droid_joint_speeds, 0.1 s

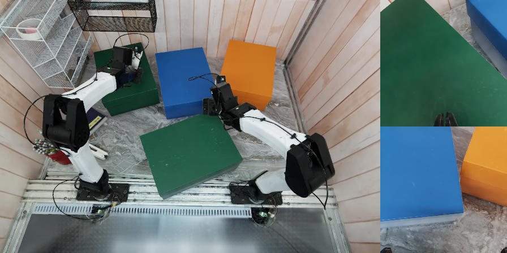R joints 34 78 52 -18 19 18, 346 -148 148, 74 9 -67, 11 -99 -2, 91. L joints -13 103 79 -17 -9 13, 502 217 163, 76 0 -65, -25 -93 -28, 1. Camera -174 -43 860, 49 1 -87, 2 -100 0

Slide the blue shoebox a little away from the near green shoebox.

[0.34, 0.43, 0.58, -0.54, -0.01, 0.26, 0.00, -0.10, 0.58, 0.97, -0.74, 0.01, 0.17, 1.00]
